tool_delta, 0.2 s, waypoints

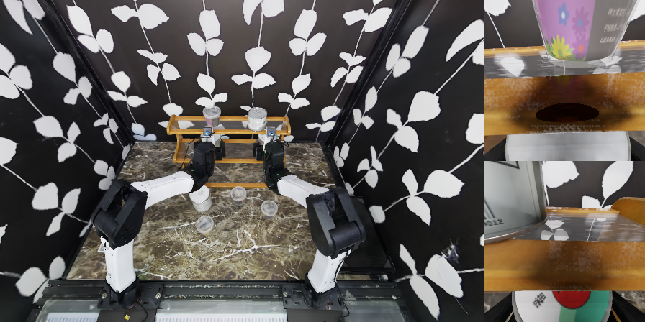R 115 579 586, 0 18 98, 100 -1 0, 81. L -126 584 590, 0 19 98, 100 4 0, 82. Camera 797, 1 77 64, 100 -1 0

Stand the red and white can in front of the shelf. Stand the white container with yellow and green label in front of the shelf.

R510501498500503501485 L517499497500504497486
